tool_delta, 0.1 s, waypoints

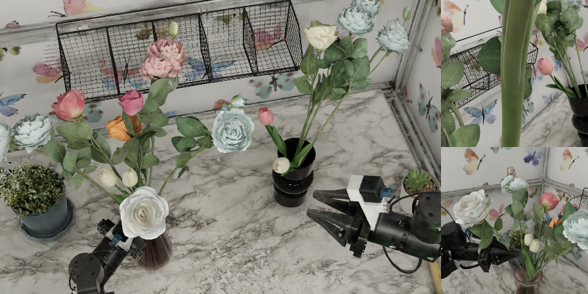R 158 916 538, -93 3 38, 38 -4 93, 32. L -148 1136 660, 57 -18 80, 81 32 -50, 3. Camera 1460, 0 81 58, 100 0 0

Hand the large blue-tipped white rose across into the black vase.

R490482496534513494501 L542482509499492494498
